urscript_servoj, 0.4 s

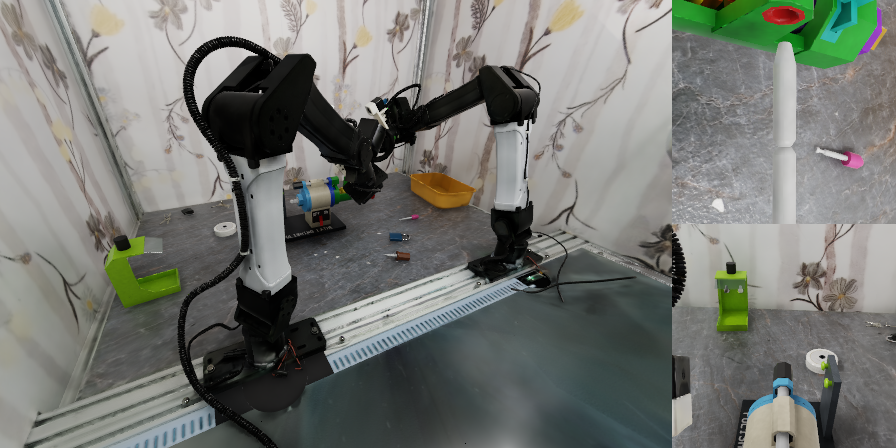R joints 8 105 78 -8 -79 -38, 394 -77 251, 1 99 -12, 100 -1 5, 22. L joints -55 93 61 -10 -8 -64, 273 -58 139, 52 -53 -67, -1 -79 62, 13. Camera -328 326 430, 80 -37 -48, -42 -91 0
servoj([0.1405, 1.8400, 1.3629, -0.1436, -1.3748, -0.6626]) # right
rq_move(197) # right
servoj([-0.9680, 1.6234, 1.0602, -0.1673, -0.1318, -1.1254]) # left
rq_move(220) # left

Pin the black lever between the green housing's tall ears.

servoj([0.1435, 1.8456, 1.3677, -0.1673, -1.3714, -0.6667]) # right
rq_move(255) # right
servoj([-0.9677, 1.6248, 1.0607, -0.1773, -0.1260, -1.1227]) # left
rq_move(255) # left
